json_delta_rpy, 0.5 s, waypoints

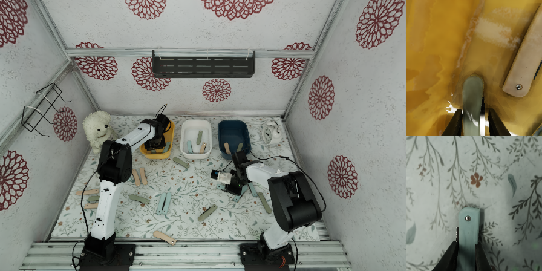R 266 -174 14, 9 35 -93, 96 -26 0, 22. L 499 207 21, 25 29 -92, 31 -93 -21, 29. Camera -125 -53 879, 64 -1 -77, -1 -100 1

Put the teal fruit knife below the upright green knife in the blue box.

{"right": {"position": {"x": 51.8, "y": -12.9, "z": 57.8}, "rotation": {"roll": -0.9, "pitch": 0.5, "yaw": -14.0}, "grip": 0.00}, "left": {"position": {"x": -3.1, "y": 2.8, "z": 64.5}, "rotation": {"roll": -0.3, "pitch": -0.4, "yaw": -0.4}, "grip": 0.42}}
